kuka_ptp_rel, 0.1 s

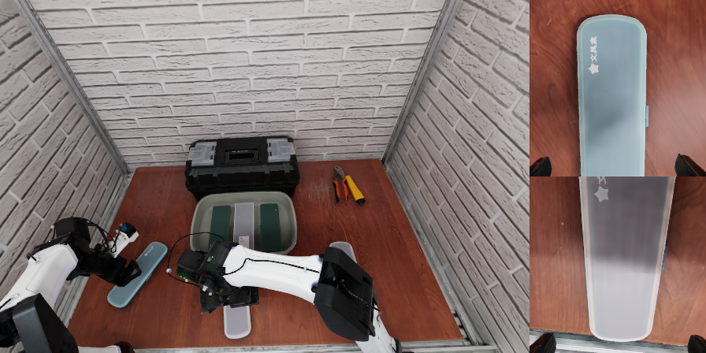R joints 68 117 97 -69 2 62, 154 59 89, 2 0 -100, 11 -99 0, 87. L joints 27 80 52 -50 16 52, 262 382 92, 30 -16 -94, -46 -89 0, 87. Camera -75 -41 822, 68 0 -73, -3 -100 -3

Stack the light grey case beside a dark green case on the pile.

R: PTP_REL {A1 -0.16, A2 0.05, A3 -1.11, A4 1.27, A5 0.35, A6 -0.22}
R: GRIP(87.6)
L: GRIP(87.6)
